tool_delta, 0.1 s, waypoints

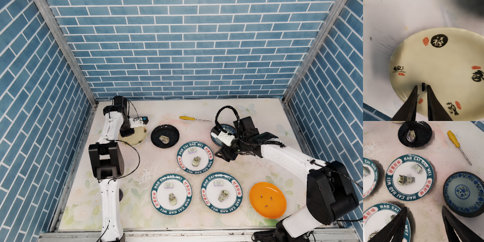R 165 790 456, -50 81 32, 56 1 83, 63. L -290 879 614, -1 97 24, 35 22 -91, 18. Camera 899, -1 79 62, 100 1 0

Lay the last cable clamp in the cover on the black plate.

R499501500500500501499 L500501500500500500498
